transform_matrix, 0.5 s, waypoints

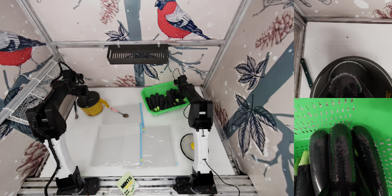R 592 -289 49, 48 6 -87, 14 -99 0, 32. L 549 395 152, 55 0 -84, 2 -100 1, 36. Camera -52 -58 795, 64 0 -77, -1 -100 -1
right matrix: 0.866 0.137 0.481 0.592 0.122 -0.991 0.063 -0.289 0.485 0.004 -0.874 0.049; gripper: 0.032
left matrix: 0.836 0.021 0.548 0.549 0.025 -1.000 0.000 0.395 0.548 0.013 -0.837 0.152; gripper: 0.036

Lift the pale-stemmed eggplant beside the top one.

right matrix: 0.859 0.140 0.493 0.591 0.122 -0.990 0.069 -0.289 0.498 0.001 -0.867 0.053; gripper: 0.029
left matrix: 0.840 0.021 0.542 0.547 0.025 -1.000 0.001 0.395 0.541 0.013 -0.841 0.152; gripper: 0.059
